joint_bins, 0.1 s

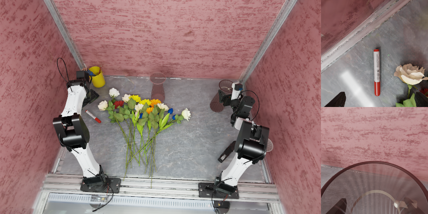R joints -18 109 57 46 -35 -1, 520 -371 185, 95 29 -11, 29 -96 -3, 76. L joints 13 112 101 -63 -15 -38, 412 448 144, 19 32 -93, 81 -59 -3, 91. Camera -131 -8 988, 54 2 -84, 5 -100 1

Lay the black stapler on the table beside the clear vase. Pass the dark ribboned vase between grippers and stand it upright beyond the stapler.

128 128 128 128 129 128 96 128 128 128 128 128 128 254
